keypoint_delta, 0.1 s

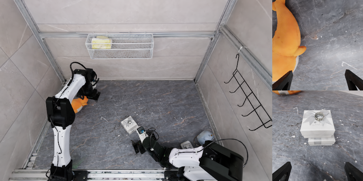R 17 813 332, -49 51 71, 82 -1 57, 94. L -318 765 579, -11 99 3, 98 11 -15, 94. Camera 880, 0 76 65, 100 0 0

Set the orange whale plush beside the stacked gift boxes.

R500500500497500498504500503 L471503517497502496493494520
